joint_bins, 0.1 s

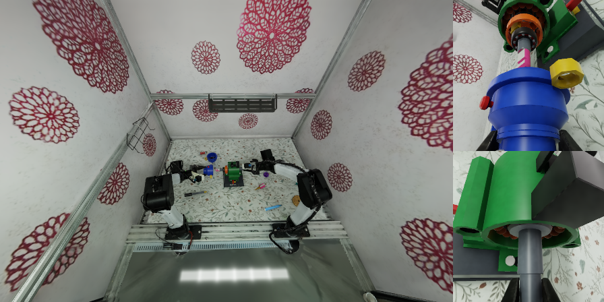R joints 17 100 59 -13 -42 -71, 357 -73 106, 24 77 -59, 91 4 42, 18. L joints 10 98 41 6 67 106, 347 209 100, 40 -87 -29, -59 0 -81, 51. Camera -137 65 878, 65 -1 -76, -2 -100 0

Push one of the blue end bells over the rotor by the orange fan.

128 128 128 128 128 128 0 128 128 128 127 129 129 28
